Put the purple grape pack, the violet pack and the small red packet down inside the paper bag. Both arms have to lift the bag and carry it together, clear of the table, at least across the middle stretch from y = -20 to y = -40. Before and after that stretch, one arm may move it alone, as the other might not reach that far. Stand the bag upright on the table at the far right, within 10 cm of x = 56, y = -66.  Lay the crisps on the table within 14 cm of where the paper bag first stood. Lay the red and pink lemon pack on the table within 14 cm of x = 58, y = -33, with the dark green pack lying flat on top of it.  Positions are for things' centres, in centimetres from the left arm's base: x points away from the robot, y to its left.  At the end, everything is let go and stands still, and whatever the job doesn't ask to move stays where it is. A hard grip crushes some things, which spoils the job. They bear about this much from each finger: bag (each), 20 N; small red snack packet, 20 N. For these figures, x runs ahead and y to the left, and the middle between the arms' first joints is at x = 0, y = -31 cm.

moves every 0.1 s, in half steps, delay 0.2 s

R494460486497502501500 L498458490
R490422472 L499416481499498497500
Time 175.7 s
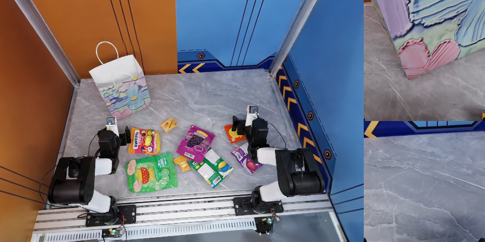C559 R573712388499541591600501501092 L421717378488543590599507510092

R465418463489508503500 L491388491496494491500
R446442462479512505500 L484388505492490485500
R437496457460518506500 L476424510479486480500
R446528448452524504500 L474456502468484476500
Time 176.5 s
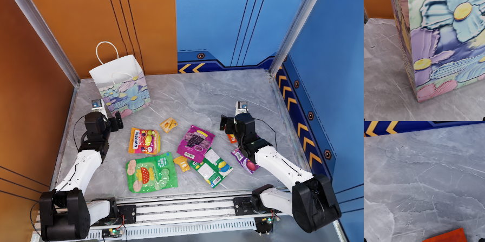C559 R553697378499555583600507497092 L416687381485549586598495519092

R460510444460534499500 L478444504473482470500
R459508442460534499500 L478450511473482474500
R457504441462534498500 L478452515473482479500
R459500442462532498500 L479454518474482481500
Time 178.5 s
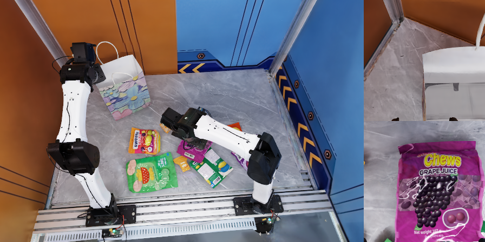C559 R508699355512594531589504455092 L406658405466572560587499550039

R521530500494502490500
R522528501494502490500 L501504503
R519522499494500490500 L501504503
R518516496494500490500 L501504503
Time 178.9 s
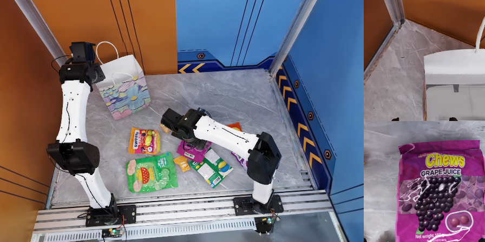C559 R508701356511594531589504455092 L405658405466572561587499550039

R519514494495500488500
R520514493495500488500
R522514493495500488500
R520512493495500488500
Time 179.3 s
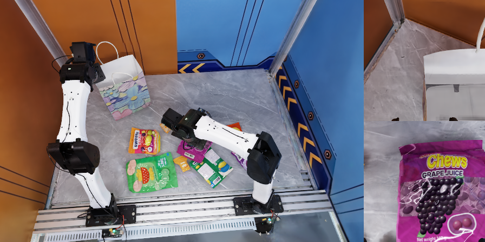C559 R508702356511594531589505455092 L405658406466572560587499550039

R518506496496500491500
R514502496498500492500
R510498498
R504498500
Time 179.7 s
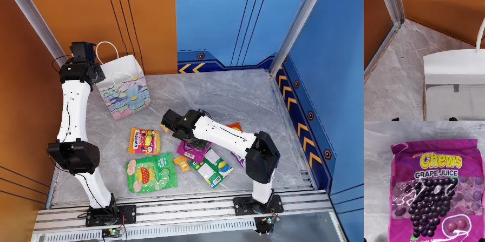C559 R510703355514595529589500454092 L405658406466572561587499550039

R502496501
R500496504
R498496504
R496496503
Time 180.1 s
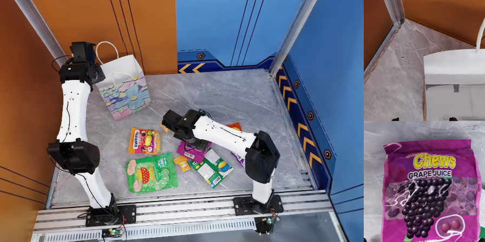C559 R511704355516595528589498454092 L405658406466572561587499550039

R496496503
R496496503
R496498503
R496496503
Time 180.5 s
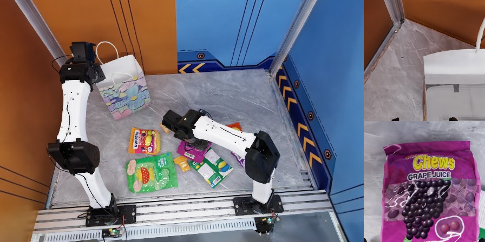C559 R511703355516594528589498454092 L405658406466572561587499550039

R495498502
R497498501
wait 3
R504522502
R507542504
R511562508
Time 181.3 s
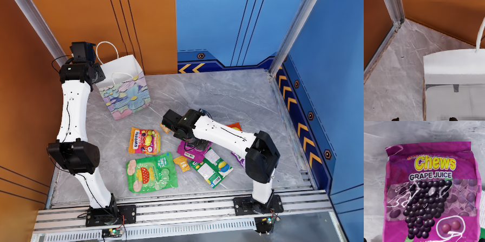C559 R511703355516594529589499454092 L405658406466572561587499550039

R513570514
R510570524
R505576528
R505578530
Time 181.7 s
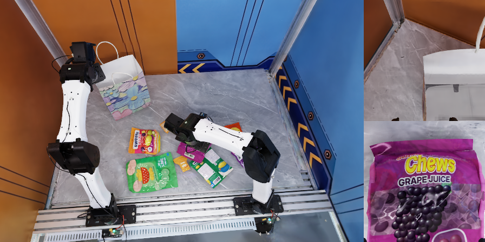C559 R513713356517595528589497454092 L405658406466572561587499550039

R505578530
R501554523504498505500
R499530515503498506500
R496520507
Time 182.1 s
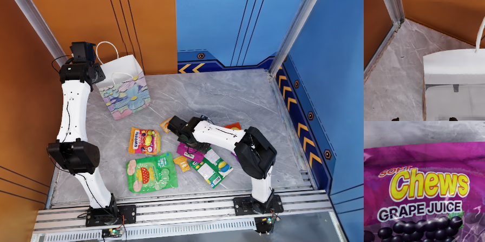C559 R515723360517594529589498454092 L405658406466572561587499550039

R497518501
R499516497498500504495
R502516496497500501495
R503514495497500501495
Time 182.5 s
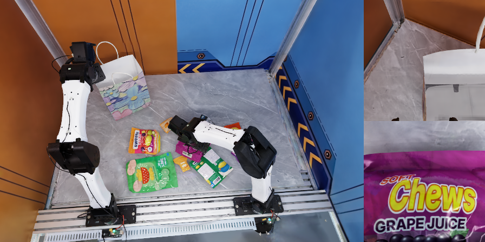C559 R514723361516594531589500455090 L405658406466572561587499550039

R501510494496498500495
R497506496497498501495
R496500498497500501495
R497496501499500502495
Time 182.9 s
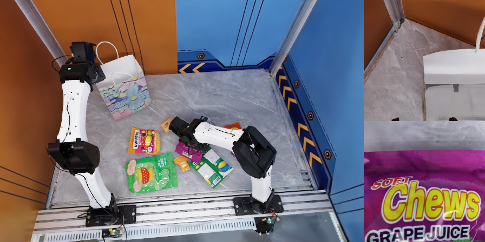C559 R515726361516594529589499455083 L405658406466572561587499550039

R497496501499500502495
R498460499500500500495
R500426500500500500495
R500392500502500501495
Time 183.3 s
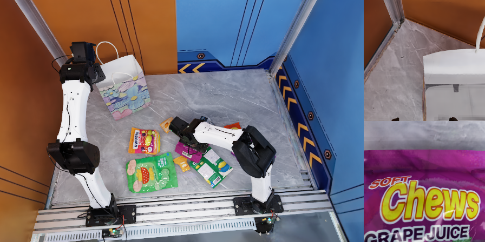C559 R515726360516595529589499455077 L405658406466572561587499550039

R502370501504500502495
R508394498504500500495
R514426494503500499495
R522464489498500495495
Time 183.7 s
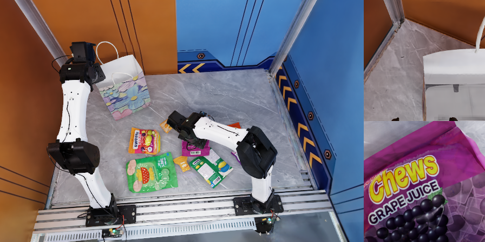C559 R512712362513595529589501455071 L405658406466572561587499550039

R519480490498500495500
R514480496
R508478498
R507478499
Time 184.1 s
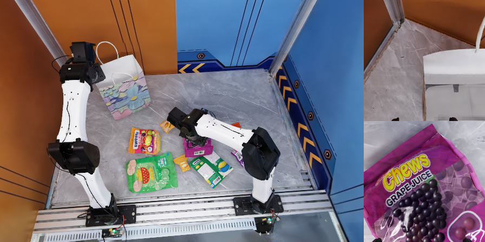C559 R514711361515595528589499455066 L405658406466572561587499550039

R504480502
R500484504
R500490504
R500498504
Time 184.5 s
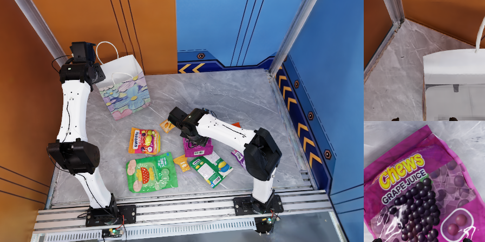C559 R515708360515595528589499455066 L405658406466572561587499550039

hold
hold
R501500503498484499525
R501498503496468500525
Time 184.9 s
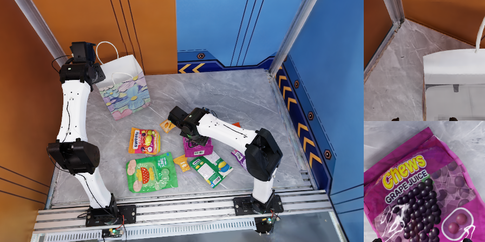C559 R515708360515595528589499455066 L405658406466572561587499550039

R502498501493456501515
R499502497492448502500
R494510494489444503500
R489514492486442504500
